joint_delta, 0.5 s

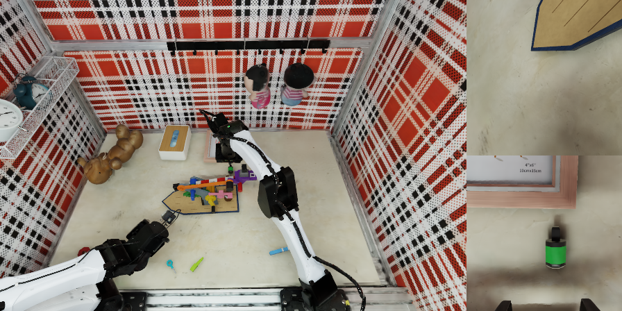R joints 30 145 144 -72 6 29, 491 -49 104, 31 5 -95, 0 -100 -5, 44. L joints -50 53 18 -23 -41 6, 220 213 82, 77 11 -63, -41 -68 -61, 43. Camera -133 -64 879, 64 0 -77, -1 -100 -1

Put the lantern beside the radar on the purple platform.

R494516481506497490501 L503493499490497491499
